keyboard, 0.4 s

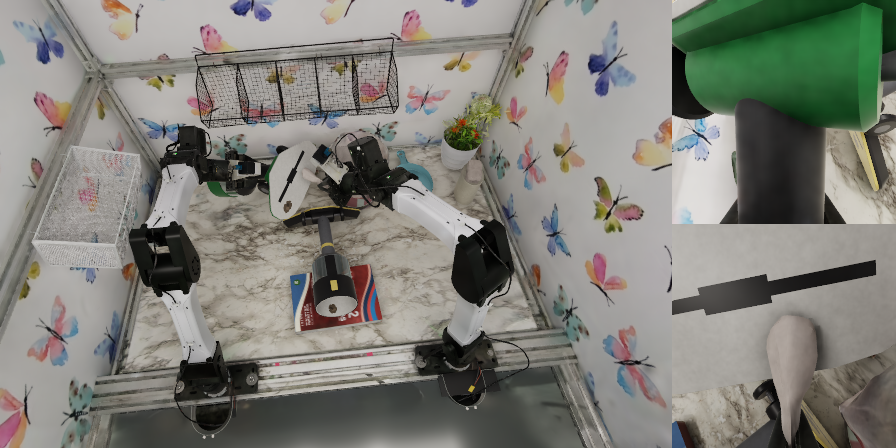R -49 725 592, -73 56 40, 47 -2 88, 6. L -220 729 643, 83 45 33, 0 59 -81, 36. Camera 970, -2 84 55, 100 2 0

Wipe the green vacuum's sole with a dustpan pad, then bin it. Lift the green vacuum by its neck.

R> a25 f8 s57 x6 L> x36
